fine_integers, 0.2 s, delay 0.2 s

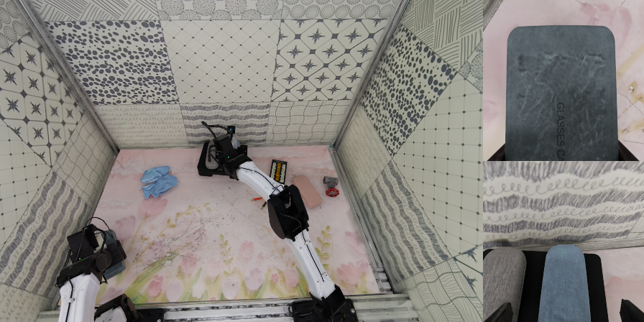R 605 -27 153, 86 -7 -50, -9 -100 0, 86. L 190 402 84, 44 25 -86, 50 -87 0, 67. Camera -79 -31 898, 63 -3 -77, -4 -100 1
60489,-2685,15315,26802,-1167,15549,8574,18962,40219,8361,-28095,-7527,-7636,6663

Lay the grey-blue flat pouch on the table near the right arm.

56568,-9003,16284,28449,112,13166,9144,19004,33202,8621,-29341,-4478,-7681,2546
